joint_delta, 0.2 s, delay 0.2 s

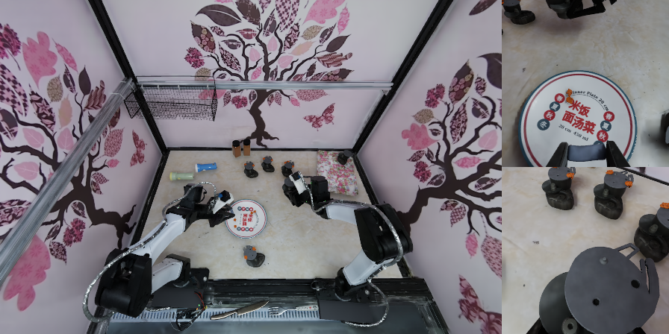R joints 17 97 42 18 -20 -13, 388 -124 86, 61 55 -57, 66 -75 -2, 55. L joints -11 63 29 -17 48 38, 233 142 135, 31 -79 -53, -92 -39 5, 29. Camera -145 37 903, 63 4 -78, 7 -100 1

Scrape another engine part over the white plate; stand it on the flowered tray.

R406623665488636585459 L500500500500500500471
